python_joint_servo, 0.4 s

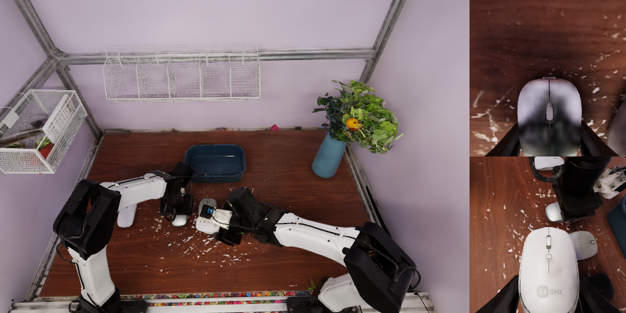R joints 48 81 43 -9 -13 -27, 223 -2 118, 28 65 -71, 96 -24 15, 59. L joints -28 109 67 -39 -5 -28, 326 142 19, 15 0 -99, -1 -100 0, 58. Camera -127 -50 886, 63 -1 -77, -2 -100 0
right.servo_j([0.838, 1.413, 0.751, -0.153, -0.234, -0.466])
right.gripper.move(0.059)
left.servo_j([-0.494, 1.903, 1.164, -0.685, -0.082, -0.484])
left.gripper.move(0.058)

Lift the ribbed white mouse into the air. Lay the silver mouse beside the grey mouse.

right.servo_j([0.984, 1.382, 0.850, -0.337, 0.132, -0.117])
right.gripper.move(0.018)
left.servo_j([-0.484, 1.860, 1.322, -0.920, -0.024, -0.528])
left.gripper.move(0.088)
